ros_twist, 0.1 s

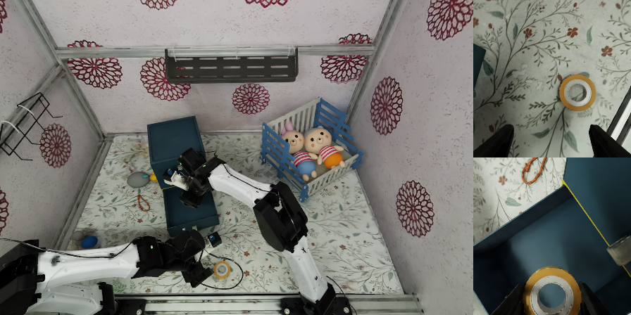R 340 94 101, 16 44 -88, 94 -33 0, 52. L 132 32 60, 26 -42 -87, -87 -49 -2, 79. Camera -139 -80 884, 64 0 -76, -1 -100 -1

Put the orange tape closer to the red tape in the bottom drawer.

right_twist: {linear: {x: -0.004, y: 0.003, z: 0.002}, angular: {x: 0.00, y: 0.00, z: 0.00}}
right_gripper: {position: 0.041}
left_twist: {linear: {x: -0.039, y: -0.082, z: -0.024}, angular: {x: 0.03, y: 0.02, z: -0.29}}
left_gripper: {position: 0.079}
